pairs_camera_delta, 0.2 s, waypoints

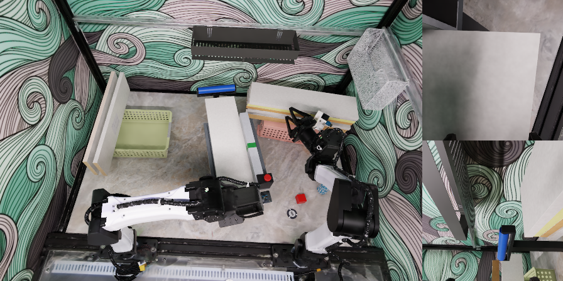R 291 -96 939, -47 -78 42, -2 49 87, 51. L 66 190 753, 28 20 94, 21 94 -26, 50. Camera 1000, 2 -51 -86

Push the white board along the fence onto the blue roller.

R: position x=-35 y=+1 z=+6 rotation rx=-1.9 ry=-7.4 rz=-13.1 grip=+1 | L: position x=-2 y=-35 z=+12 rotation rx=+0.6 ry=+2.1 rz=-0.1 grip=+1
